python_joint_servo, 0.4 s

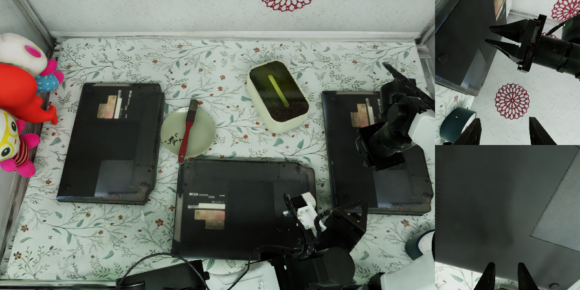R joints -8 103 71 -57 0 67, 321 -351 71, 4 -1 -100, -97 -25 -3, 22. L joints -81 129 78 37 -31 -110, 177 -274 139, 64 -75 -19, 28 0 96, 47. Camera 54 23 821, 39 -2 -92, -5 -100 0
right.servo_j([-0.139, 1.792, 1.236, -0.995, -0.004, 1.177])
right.gripper.move(0.022)
left.servo_j([-1.418, 2.250, 1.369, 0.654, -0.546, -1.913])
left.gripper.move(0.047)

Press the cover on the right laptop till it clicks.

right.servo_j([-0.184, 1.710, 1.269, -1.100, -0.006, 1.133])
right.gripper.move(0.044)
left.servo_j([-1.422, 2.066, 1.153, 0.701, -0.549, -1.917])
left.gripper.move(0.056)
